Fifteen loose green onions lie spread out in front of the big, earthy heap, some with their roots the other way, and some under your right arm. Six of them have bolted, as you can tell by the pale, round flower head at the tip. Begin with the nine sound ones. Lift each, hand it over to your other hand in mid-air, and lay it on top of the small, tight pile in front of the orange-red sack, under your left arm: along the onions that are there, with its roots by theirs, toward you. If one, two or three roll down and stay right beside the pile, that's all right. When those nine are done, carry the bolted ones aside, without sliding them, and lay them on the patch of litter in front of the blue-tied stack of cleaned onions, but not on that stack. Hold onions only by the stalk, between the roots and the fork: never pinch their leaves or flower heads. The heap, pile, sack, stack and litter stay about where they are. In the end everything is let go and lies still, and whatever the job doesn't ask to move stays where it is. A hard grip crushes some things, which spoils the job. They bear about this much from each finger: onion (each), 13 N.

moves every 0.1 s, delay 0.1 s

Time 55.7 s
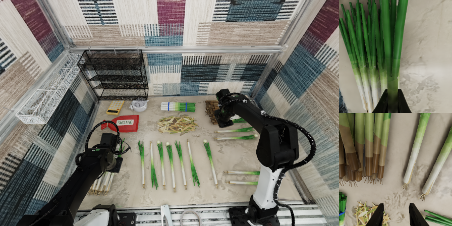C550 R567679379507598520523518404036 L423683319480596520597523488013

R531515480481511494500 L493501489497500504500
R519510477485507495500 L493501488497500503500
R512508477488504495500 L495501489497500502500
R508508481490503495500 L496501491497500501500
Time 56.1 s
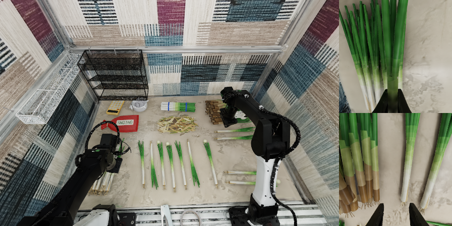C550 R576682380511599508513507401036 L421683318477595521596526487013

R508508484491503495500 L498501494
R508508485492503496500 L499501496
R506507486493503496500 L500501497
R504505489494502497500
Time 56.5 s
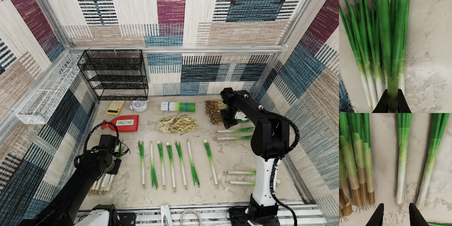C550 R577683378513599504511503401036 L420683317476595519595526486013

R503503493496501498500
R501502496
hold
R499498501
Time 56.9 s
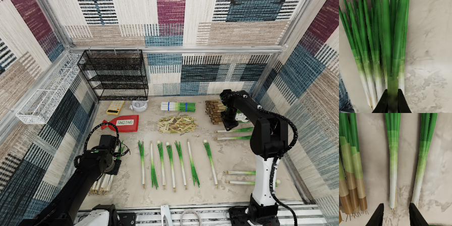C550 R578684375515599499510498400036 L420683316476596518595526486013

R499498502
R499498502
R499498502
hold
hold
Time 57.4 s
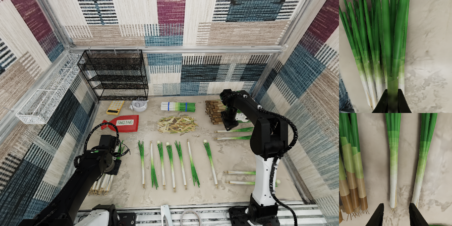C550 R578684375515599499510498400036 L420683316476596518595526486013

hold
R498506502 L500505501
R497512503501501501500 L499510501
R497523505501502501500 L499516501
R496533505500503500500 L498519503
R498539502 L498519505
R499539500 L498519506
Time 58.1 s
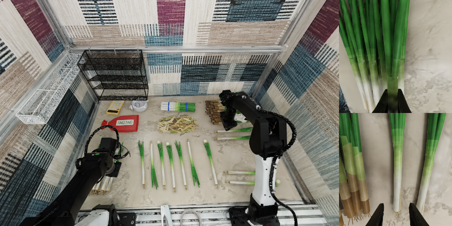C550 R577688377515599500508499400036 L420687315476596517596526486013

R500529500 L500515507
R500521501 L500511507
R500514502 L501506507
R500512500 L501504506
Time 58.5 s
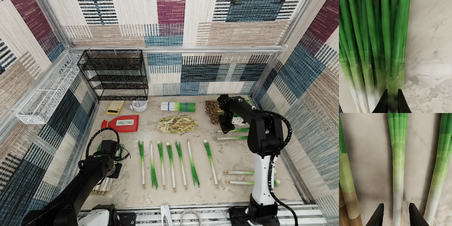C550 R577695377515599500508499400036 L419691315476596517596526486013

R501511498 L501503505
R501511497 L501503503
R501511496 L501504502
R501509496 L501503502
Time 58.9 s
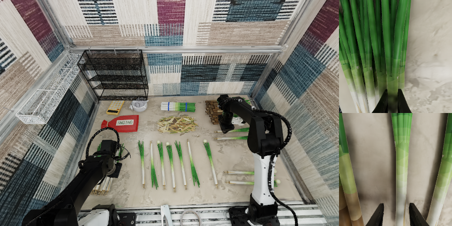C550 R577696377515599501507500400036 L419692316476595519595527487013

R501505498 L501503502
L501502501
hold
hold
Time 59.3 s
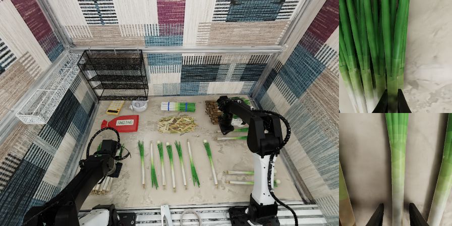C550 R577698377515599499507498400036 L419692316477596518596526486013

hold
hold
R500500500500500501486 L500500500500500500508
R500500500500500501486 L500500500500500500508
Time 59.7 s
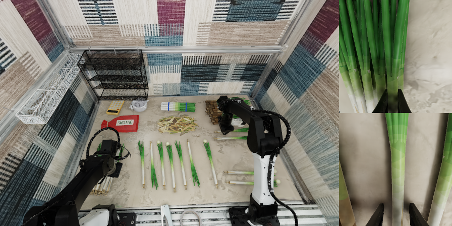C550 R577698377515599500507498400033 L419692316477596518596526486014

R500500500500500500481 L500500500500500500506
R500500499500500500488
R498489498500500500494 L501489499
R496478497 L502478500
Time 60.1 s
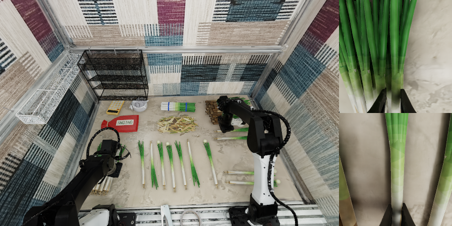C550 R577698377515599500507499400013 L419692316477596518596526486021

R492459495 L509466502499500499500
R487440494 L516455506501499497500
R476425491512489503500 L528460507500498486500
R467418484521479504500 L536470504497496476500
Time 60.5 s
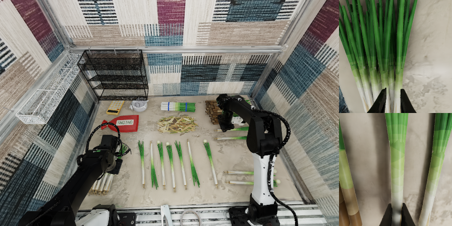C550 R575692376515599499507498400013 L422684319479596519596524485021

R455427471528471507500 L543481502495496468505
R445439475533466510500 L548487503493496464505
R437462478534464514500 L551489505494496462505
R432477481534464517500 L554486508495496461500
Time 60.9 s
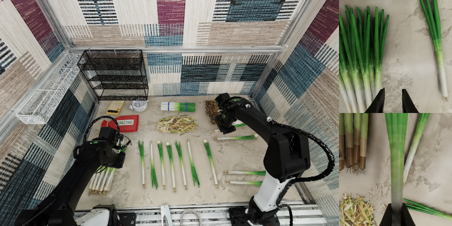C550 R563674363507597522532518407013 L433679321505599516599497487026

R429481484535464521500 L554483510496496460500
R425477485536464525500 L555481512497496460500
R422470487536465529500 L555480513498496459505
R419465487535464532500 L555478515499496459505
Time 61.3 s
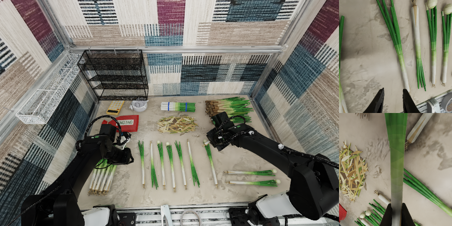C550 R545677348481590540555543429013 L448677323538592511592462492029

R418463485533464535500 L555477517500497458500
R417461481531464537500 L555478517500497458500
R417459477528464539500 L555480515499497458500
R416454474527464542500 L555479514499498458500
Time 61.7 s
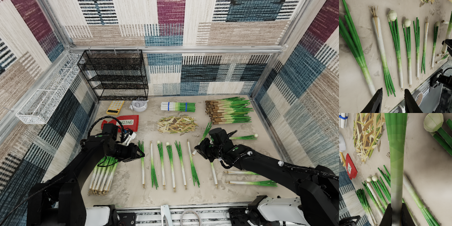C550 R525679338446572543558569457013 L462674328568572513573432497032

R420452475524466542500 L554476516500498460500
R426454474521468541500 L553474518501498462500
R437452477518472538500 L550472519502499472500
R445449479516475536500 L546471520503500481500
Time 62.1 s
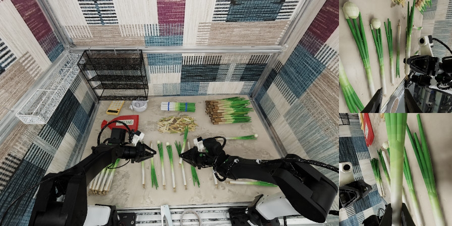C550 R505680328417548528544588480013 L477672330588546514546411503032

R462449487515483529500 L531473518504500488500
R476452492513489522500 L517480513503500492500
R485455497512493517500 L507487508502500495500
R489463499511495513500 L504490505501500496500
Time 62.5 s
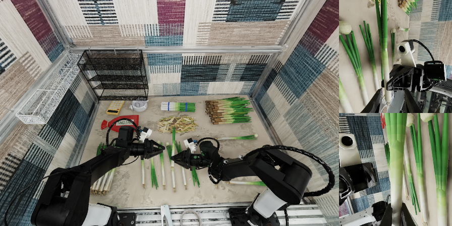C550 R496676325407530519529595488013 L486668333592537514537407501032

R491469498510495510500 L504491503501501497500
R492472498509496509500 L504492502501501497500
R493475499508496508500 L503493501501502498500
R494478500507497507500 L502494501
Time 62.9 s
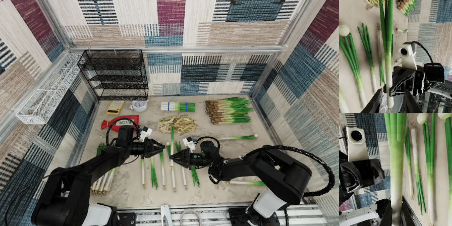C550 R495673324405525517524597492013 L486667334592535515535407501032

R496482502506499505500 L502496501
R497487502504500503500 L501497501
R498491502503500502500
R499495502
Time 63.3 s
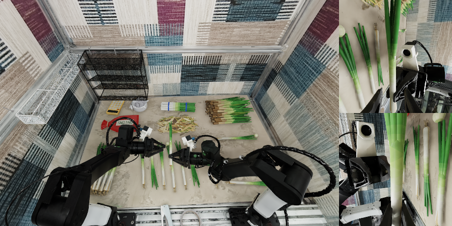C550 R494669324403520516519598497013 L487666334593534514534406501032

hold
R501502501
R501502501
R501502501
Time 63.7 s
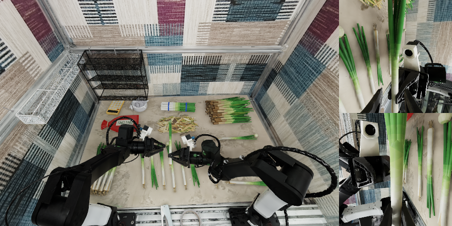C550 R493667324403518516518598498013 L487665334593534514534406500032

R501502501
R501502500
R501502500
R501502500
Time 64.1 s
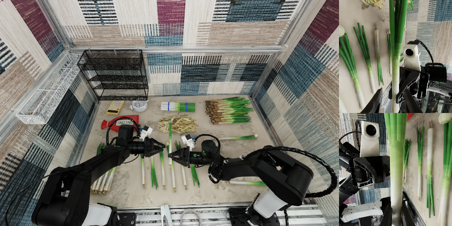C550 R493667324403518516519598499013 L487666334593534514534406500032

R501502500
R501502500
R501502500 L507501503
L514501506
L522504509
L527506511
L522505512502496500500
L517502513503495500500
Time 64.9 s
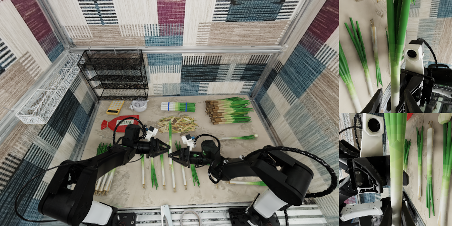C550 R493668324403519516519598499013 L494668334593534510535406501032

L508499512503495499500
L503498510502496499500
L500499508501496500500
L500499506501497500500
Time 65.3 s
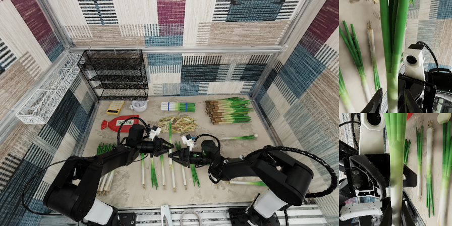C550 R493668324403519516519598498013 L497669336593534512534406500032

L500499505501497500489
L500499505501497500489
L500500504501498500483
L500501502501498500489
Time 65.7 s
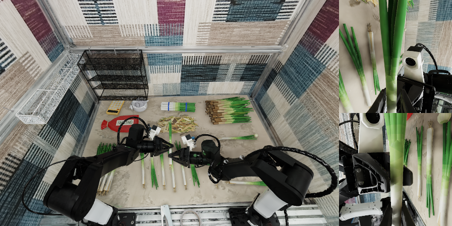C550 R493668324403519516519598498013 L497668337593534514534406500019

L500501501500499500494
R500502500
R500502499499500499524
R500502499499500499524
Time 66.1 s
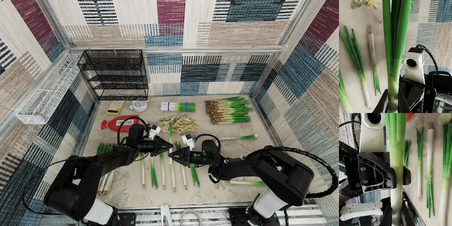C550 R493667325403519517519598499018 L497668338593534515534406500013

R511501498499500498513 L491498497
R522499498 L481496494500501501500
R529500499499497487500 L465495488499501511500
R530504503499495477500 L451493484500502520500
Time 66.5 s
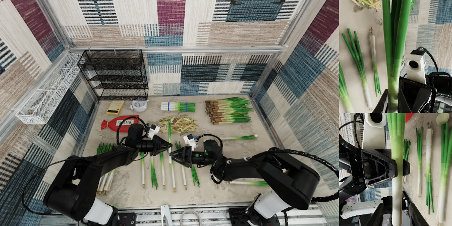C550 R497666324403520517520598499036 L495669338592535516535406501013

R526510506497493468500 L439495478500504530500
R524518508495492464500 L430502473500505538500
R525532507492492459500 L421518463496505544500
R528541505490492457500 L417527454492505547500
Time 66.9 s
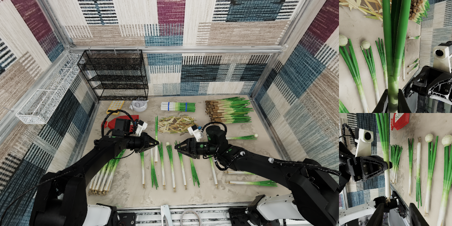C550 R503660331410540516541591505036 L476665339579557522559419497013

R529543507490493456500 L416528452492505549500
R531543508490494456500 L415523455493506549500
R533540508491495456500 L414518459495506549500
R534537508492495457500 L412516463495505549500
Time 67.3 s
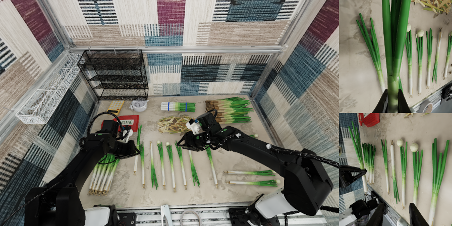C550 R507666337429570510571570505036 L452674331545587519589454500013

R533536507492495457500 L414515464495504548500
R534536507493496457500 L417517463494504546500
R532537505493496456500 L424516464493503542500
R531536502493496456500 L431512471494503538500
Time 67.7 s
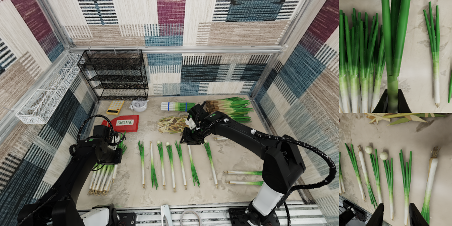C550 R513673344459591506591541506036 L427680324503598519600497499013

R530534502494497461500 L442507478496503528500
R530532501494498465500 L451504483498503519500
R527523497495499475500 L467500487498503511500
R520515495496499483500 L483498491498503506500
